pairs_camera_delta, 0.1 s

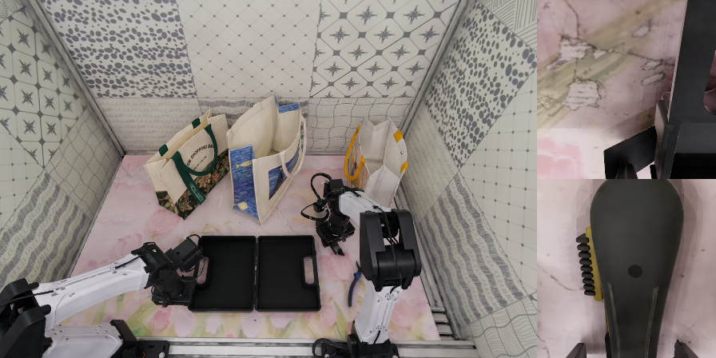R 213 208 951, 2 64 77, 91 -33 25, 55. L -248 343 811, 0 64 77, 100 0 -1, 0. Camera 885, -1 -63 -77

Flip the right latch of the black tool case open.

R: position x=+0 y=+0 z=+0 rotation rx=+0.0 ry=-0.1 rz=+0.0 grip=+1 | L: position x=-7 y=+0 z=+3 rotation rx=+0.6 ry=+0.7 rz=+0.1 grip=+1
